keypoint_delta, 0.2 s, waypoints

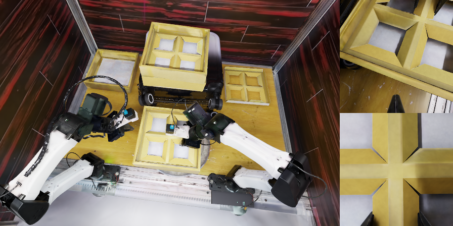R 63 768 274, -45 89 8, 12 -3 99, 46. L -148 704 294, 68 71 18, 26 0 -97, 0. Camera 914, 1 89 46, 100 -1 0

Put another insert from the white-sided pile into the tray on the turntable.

R504511500497497500495500488 L500500500500500500500500500
